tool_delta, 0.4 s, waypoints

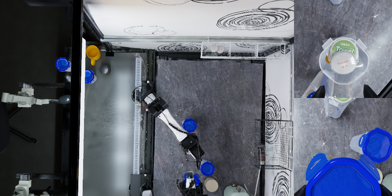R 240 1779 -457, 17 91 37, 98 -20 4, 85. L 232 1830 -247, 13 97 -19, -85 1 -52, 53. Camera 2016, -1 100 2, 100 1 0

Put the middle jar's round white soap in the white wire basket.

R500500500500500500494 L517502532497496511499
